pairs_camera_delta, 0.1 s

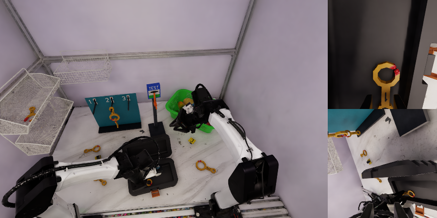R 47 81 714, -69 36 63, 67 64 36, 24. L -100 353 746, 21 63 75, 30 69 -66, 22. Camera 822, -1 -70 -72

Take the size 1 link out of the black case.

R: position x=+0 y=+0 z=+0 rotation rx=+0.1 ry=-0.1 rz=-0.1 grip=-1 | L: position x=-6 y=+14 z=+8 rotation rx=-1.1 ry=-0.5 rz=+1.7 grip=-1
